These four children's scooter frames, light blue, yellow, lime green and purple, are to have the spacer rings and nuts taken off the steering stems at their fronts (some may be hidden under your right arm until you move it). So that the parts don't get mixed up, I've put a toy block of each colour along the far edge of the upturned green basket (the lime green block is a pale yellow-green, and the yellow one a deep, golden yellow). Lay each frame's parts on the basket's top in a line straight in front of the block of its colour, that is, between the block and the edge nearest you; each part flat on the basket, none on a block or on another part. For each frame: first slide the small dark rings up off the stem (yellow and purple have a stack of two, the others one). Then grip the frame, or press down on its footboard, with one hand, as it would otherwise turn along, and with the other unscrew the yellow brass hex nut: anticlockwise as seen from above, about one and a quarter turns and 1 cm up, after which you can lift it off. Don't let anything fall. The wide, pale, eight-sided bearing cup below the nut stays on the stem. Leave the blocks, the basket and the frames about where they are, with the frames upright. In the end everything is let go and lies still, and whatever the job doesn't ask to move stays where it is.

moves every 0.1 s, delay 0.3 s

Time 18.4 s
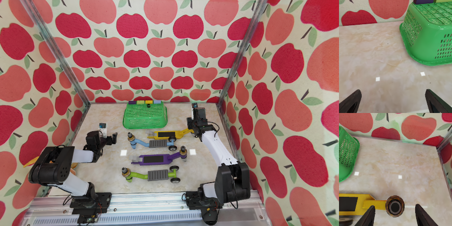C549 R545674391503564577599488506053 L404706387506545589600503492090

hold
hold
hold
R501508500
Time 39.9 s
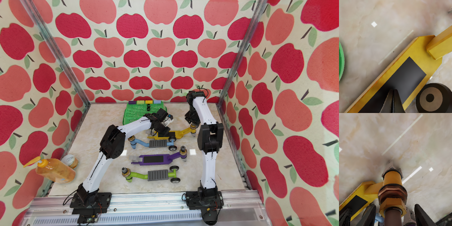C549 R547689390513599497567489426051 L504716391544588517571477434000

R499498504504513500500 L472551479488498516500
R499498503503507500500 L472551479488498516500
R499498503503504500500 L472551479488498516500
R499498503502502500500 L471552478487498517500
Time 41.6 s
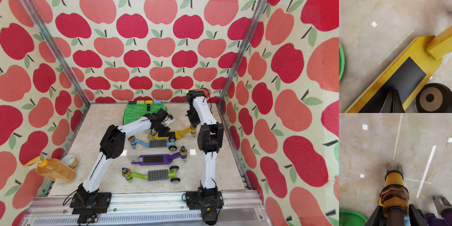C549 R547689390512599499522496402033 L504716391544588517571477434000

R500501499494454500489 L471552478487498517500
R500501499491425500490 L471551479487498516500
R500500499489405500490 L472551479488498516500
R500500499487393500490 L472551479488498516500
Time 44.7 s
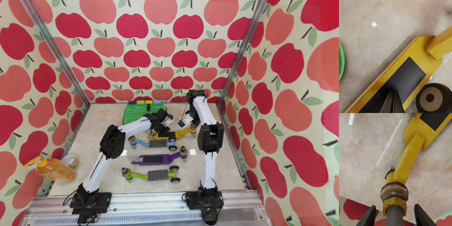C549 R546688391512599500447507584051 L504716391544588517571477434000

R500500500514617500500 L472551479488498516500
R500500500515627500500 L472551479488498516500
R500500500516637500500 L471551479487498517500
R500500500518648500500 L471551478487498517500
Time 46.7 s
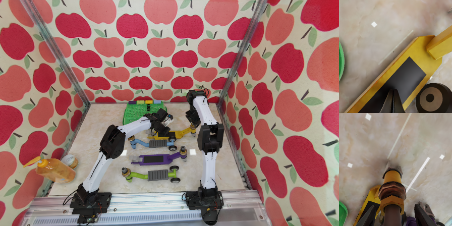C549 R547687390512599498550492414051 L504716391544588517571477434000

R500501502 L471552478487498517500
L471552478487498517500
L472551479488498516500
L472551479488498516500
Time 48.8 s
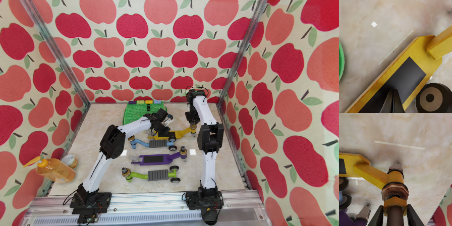C549 R547687391512599499595489528030 L504716391544588517571477434000

R501499499485375499490 L472551479488498516500
R501500499487388499490 L472551479488498516500
R501500499488402499490 L471551479487498517500
R501500499491427499490 L471552478487498517500
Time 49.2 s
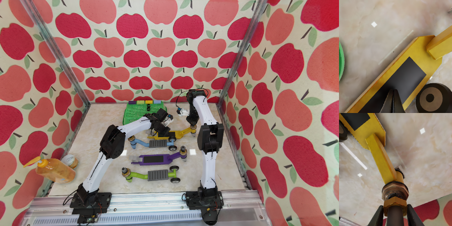C549 R546687392512599499539496592030 L504716391544588517571477434000

R501500499494452499490 L471551479487498516500
R501501500497474499490 L472551479488498516500
R501501500498487499490 L472551479488498516500
R501501500499493500490 L472551479488498516500
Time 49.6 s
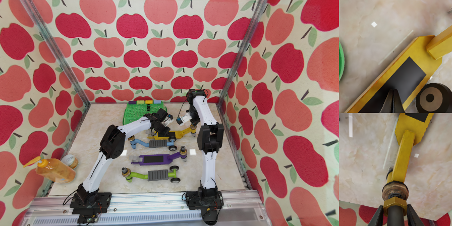C549 R546687391511599499461505592030 L504716391544588517571477434000

R501501500499496500490 L471552478487498517500
R501501500500497500529 L471552478487498517500
R501501500500499500529 L471551479487498517500
R500501499499500500519 L472551479488498516500
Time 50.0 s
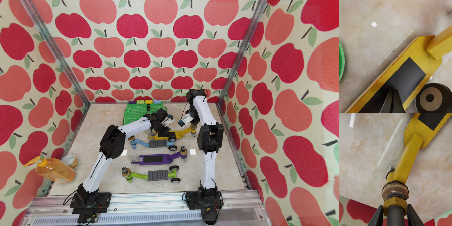C549 R546687391512599499447507585030 L504716391544588517571477434000

R500501497 L472551479488498516500
R500501496 L472551479488498516500
R500500496 L471551478487498517500
R500498496 L471552478487498517500
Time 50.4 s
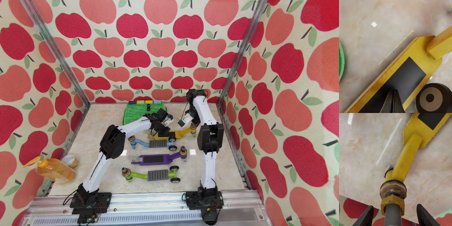C549 R546687392512599500445506583057 L504716391544588517571477434000

R500498497 L471551478487498516500
R500498498503528500500 L472551479488498516500
R500498499507555500500 L472551479488498516500
R500498501511588500500 L472551479487498516500
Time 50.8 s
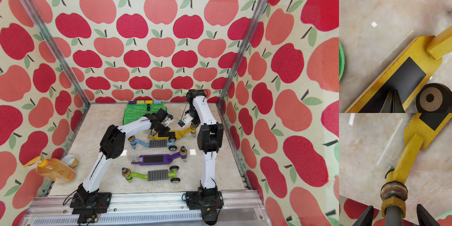C549 R546687391512599499445507583057 L504716391544588517571477434000

R500498501514611500500 L471552478487498517500
R500498501516626500500 L471551478487498517500
R500498501518639499500 L472551479488498516500
R500498502517629499500 L472551479488498516500
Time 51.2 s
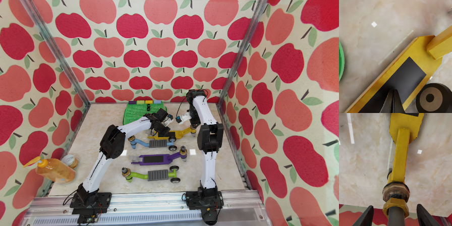C549 R546687391512599498491503600057 L504716391544588517571477434000

R500498502516618499500 L472551479488498516500
R499498503516592501500 L475545481489499515500
R499498503517566502500 L478540483490499513500
R499497504520541503500 L481534486491499511500
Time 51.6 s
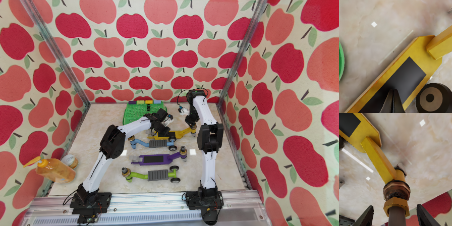C549 R547687391512599497572493569057 L504716391544588517571477434000

R499489508526520503500 L485528488493499509500
R499481514534509503500 L488522491494499507500
R498480519539503503500 L491517493495500505500
R498481523541500502500 L494511496497500504500
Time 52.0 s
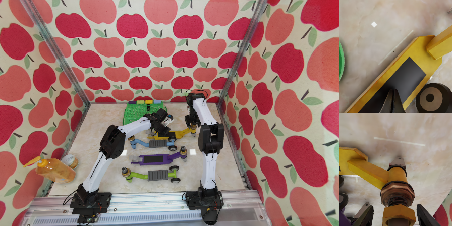C549 R547691387512599497598488515057 L504716391544588517571477434000

R498482528543499502500 L498505499498500502500
R498481530544498502500 L497496499
R497478530544497502500 L497487499
R497474531542497502500 L497477498
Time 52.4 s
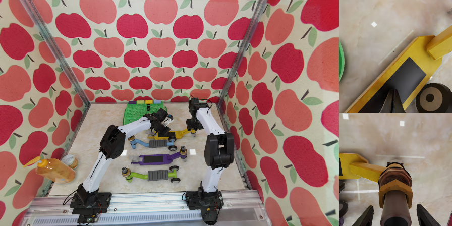C549 R548691383510597521599488508057 L504716391544588517571477434000

R497470532539497502500 L498468499
R497470530531498501500 L498475499
R497471526524498501500 L497484498
R497472522518499500500 L495494496
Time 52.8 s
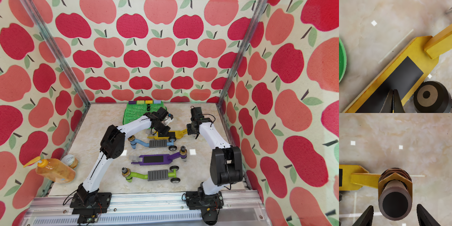C549 R548693384507588547599489506057 L504713391543589516572477434000

R498476517514499500500 L496495497
R498478513512500500500 L498494499
R499479512511500500500 L498493499
R499481510510500500500 L499493500
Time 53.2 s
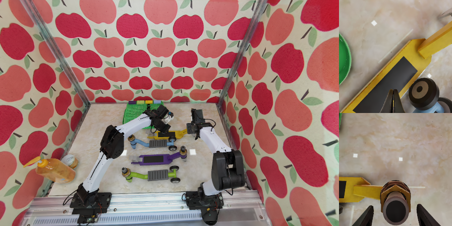C549 R547691388506581559599489506057 L504709391542589515572477434000

R499487508508500500500 L500494501
R499494505504500500500 L500495501
R499499502 L500496501
L500497501
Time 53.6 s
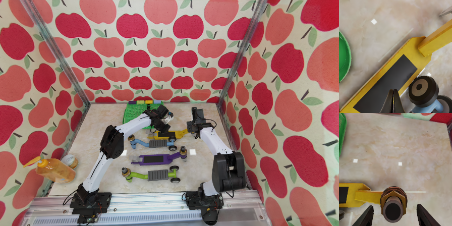C549 R547687390506576565599488505057 L503709390542590514572477434000

L500497501
L500497501
L500497501
L500497501
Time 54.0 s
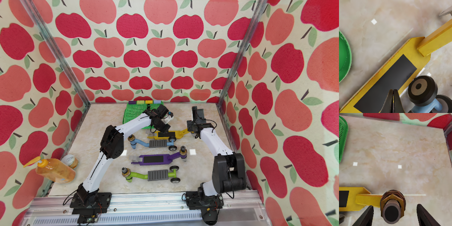C549 R547686391506574567599488505057 L503708390542590514572477434000

L500497501
L500497501
L501497500
L501498500
L500498500
L500498501
L500498501
L500498500
L500498500
hold
R499502501
R498503502500499500500
R498502502500499500488
R499501502500499500488
R499500502500499500494
R499500502
R499499502
R499499502
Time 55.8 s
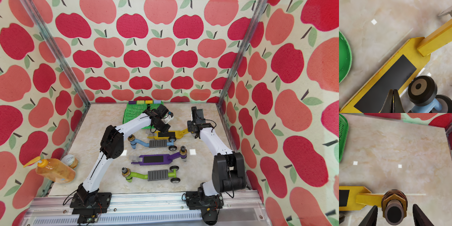C549 R547687391506575566599488505046 L503708390542590514572477434000

R499498502501499501472
R499498502501499501472
R499498502501500501485 L500502500
R500498502501500501489 L500502500
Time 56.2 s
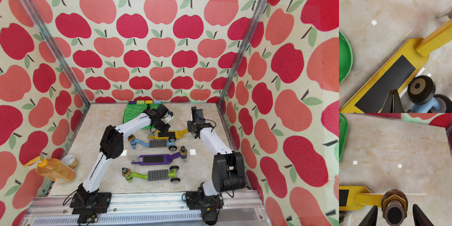C549 R547687391506575566599488506040 L503707391542589515572477434000

R500498502501500500489 L500502500
R500498502501500500489 L500502500
R501498502 L500502500
R500498502 L500502500
R500498502
R500498501 L500502500
R500498501
R500498501
R500498501
R500498501
R500498501
R500498501
R500498501
R500498501
R500498501
R500498501
R500498501
R500498501
R500498501
hold
R500498501
R500498501
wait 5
R500495501
R499491501
R499489501
R499491499
R500497496
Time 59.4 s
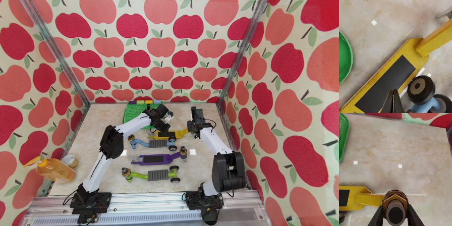C549 R547686391505575566599488506030 L503707391542589515572477434000

R500502493497501500490
R500504492496501500490
R500504492497501500490
R500504492497500500490
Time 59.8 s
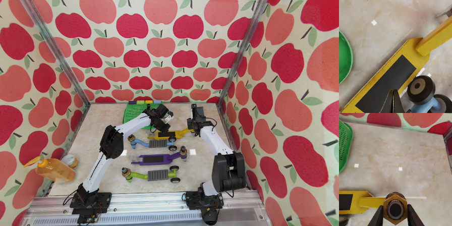C549 R546682393504573569599488506030 L503707391542589515572477434000

R500504493497500500490
R500504493497500500490
R500504493497500500490
R500503495
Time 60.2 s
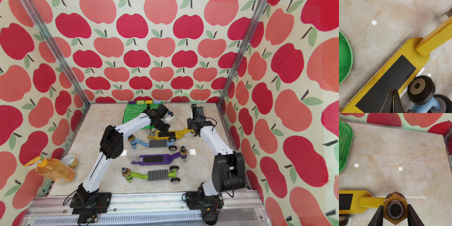C549 R546682393504573568599488506030 L503707391542589515572477434000

R500503497
R500503498
R500502499
hold
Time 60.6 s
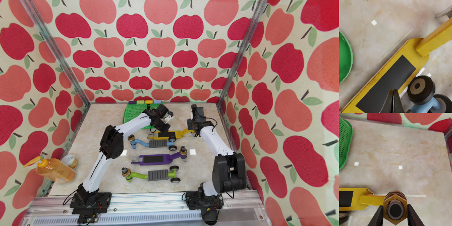C549 R546683392504574567599488507030 L503707391542589515572477434000

hold
L500486500
L500471500
R499493500 L498457499
R498485500 L494451497
R497474500 L487463492500499501514
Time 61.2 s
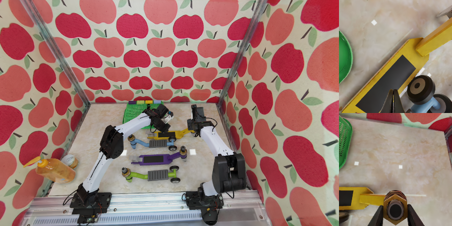C549 R546683392504574567599489506030 L503706391542589515572477434000

R496467500 L482476488500498502507
R486465504500498500490 L473480484501497502506
R477468505498497500490 L469463487507495499500
R456482513497493500490 L464441491514493494509
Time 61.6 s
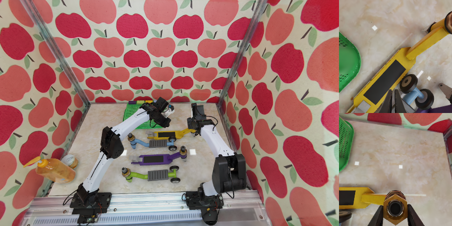C549 R546678392504574567599489507030 L504694391544588517571478434006

R441500521494490501490 L460428495519491490508
R430516527492487501490 L453427495521490490513
R426519530493487501490 L449432495522489490509
R424518531495486502490 L446443493522488491514
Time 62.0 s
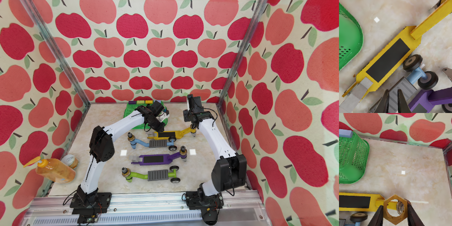C549 R535664396497571571599491513030 L493692383539590517574480436013

R422516532496485503490 L444451491521488491510
R422523532496485503490 L443459490522488491515
R423530532496485503490 L443463490523488491510
R428536528496485502490 L447470491522489492513
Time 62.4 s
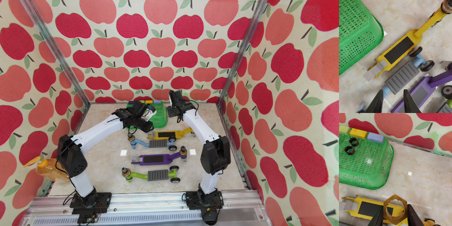C549 R509668406485574566595493529030 L476677377543583535578486439030

R433538525495486502490 L453473494521490492508
R446535520496488501490 L463480497519492494508
R456531515497489501490 L471486499516493495500
R472534508497491499490 L478494500512496496500
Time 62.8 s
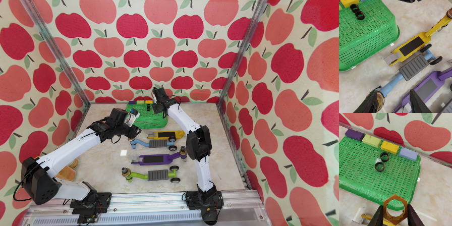C549 R484674417472573562590497543030 L457671369542574553584490447048

R481537505497493499490 L481499500510498497500
R489539503497495498490 L487496502508499497500
R492538503499497499490 L495489503507500497500
R494538502499497498490 L501483504507501497500
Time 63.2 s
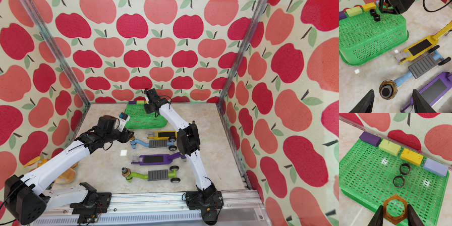C549 R471681422465573558586500551030 L447673367540567563587493452053

R495535501499497498490 L501483503507501497500
R494524502 L501484502506500497500
R494520503 L500485502506500497500
R495518502 L500487502505500498500
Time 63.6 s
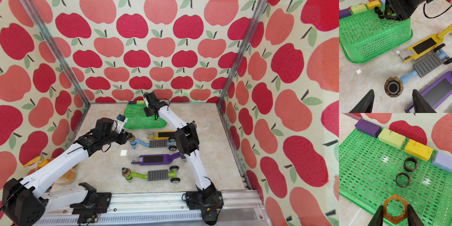C549 R470689422465575556585501552030 L445675367539566564588494452053

R496517501 L500492501503500499500
R497518500 L500497501
R497519499498498498490
R497518499498498498490
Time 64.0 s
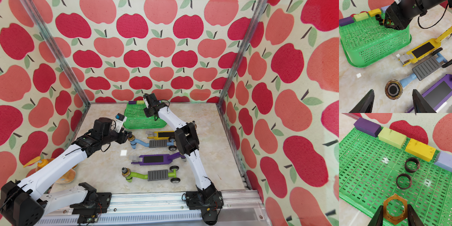C549 R469691422464574558585501552030 L445671367541562567587495452053

R497517499498498498490
R497517499498498498490
R498515499
R499510499
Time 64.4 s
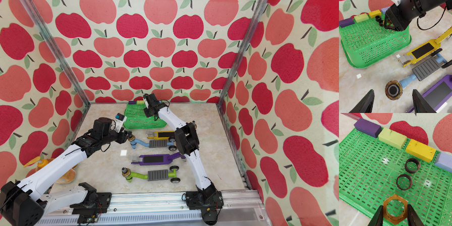C549 R469691422464573558585500552030 L445671367541562567587495452053

R500503500
hold
R500497501
R500498500
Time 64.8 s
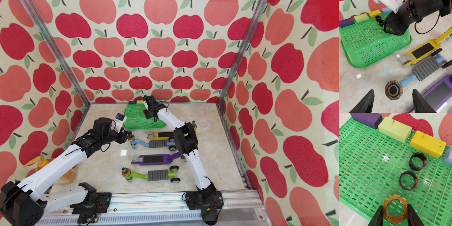C549 R468696422465575556584500554030 L445671367541562567587495452053

R500498500
R500498500
R501498500
R501498500
R501498500
R501498500
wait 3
R500498500
R500497501
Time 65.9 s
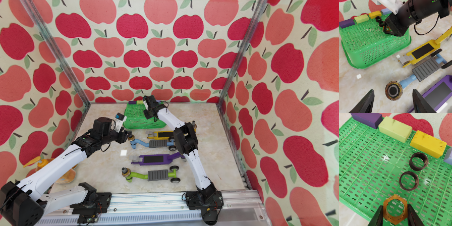C549 R468696422464575556584500554030 L445671367541561568587495452053

R500497501
R500497500500500501505
R500497500
R500497501
R501497501
R501498501
R501497501501500500516
R501498501501501500516
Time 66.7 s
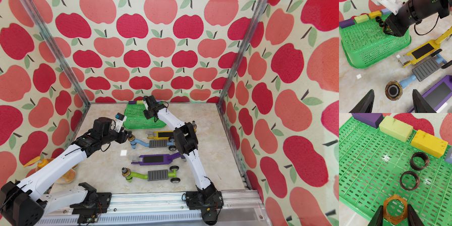C549 R468696422464575555584500554030 L445671367541561568587495452053

R501498501501501500511
R501498500
R502499500
hold
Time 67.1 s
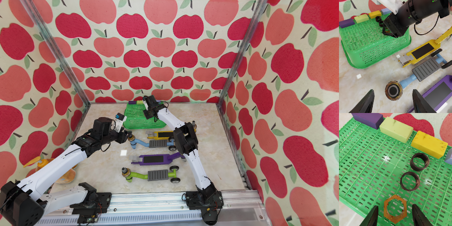C549 R468696422464575556584500554044 L445671367541561567587495452053

R502486499 L501508502
R502473499 L501516504
R506463495499500500500 L502523504
R511460491499500499500 L502529502
R523475479494500496500 L502529501
R533485469491500494500 L503525501
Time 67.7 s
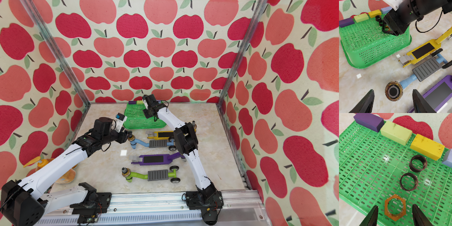C549 R468692422463574556584500554045 L445672368541562567588495452053

R546492460490500493494 L504519502
R556499453488499492494 L504516502
R561502448487499492492 L504512501
R561501446487498492500 L503510500
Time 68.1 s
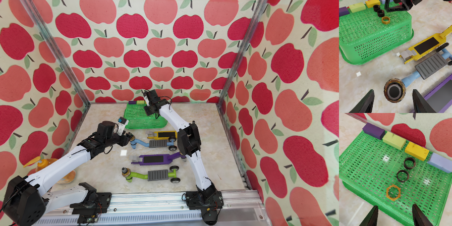C549 R473682417465576555584500554044 L445681368540564566588495452053

R559502445487497492494 L503507499
R557503445486497492500 L502507499
R549505451487497493500 L501507499
R542508455487497494500 L501508498
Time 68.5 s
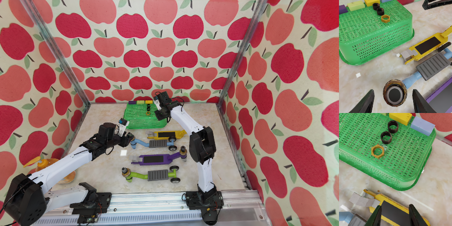C549 R493680403472584547585500552035 L446683369540562567588495452053

R525510468490496495500 L501508498
R512510479492496497500 L502508497
R503509487493497498500 L501507498
R501509490494497499500 L501503499
